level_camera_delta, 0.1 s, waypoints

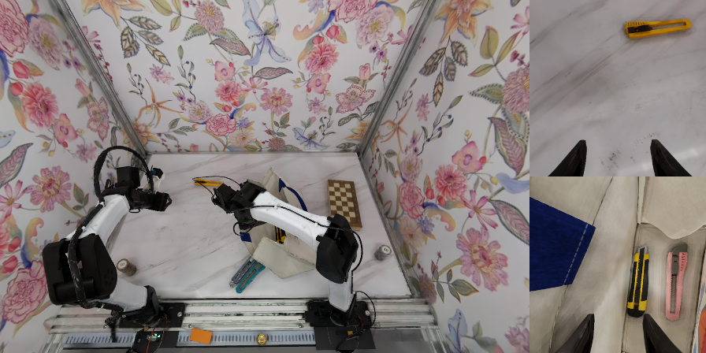R -23 709 408, 17 89 43, 94 -27 19, 47. L -399 746 504, 14 83 53, 97 -1 -23, 60. Camera 873, 0 77 64, 100 0 0

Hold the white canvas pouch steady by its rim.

R440520560513511518501 L500501500499501500499
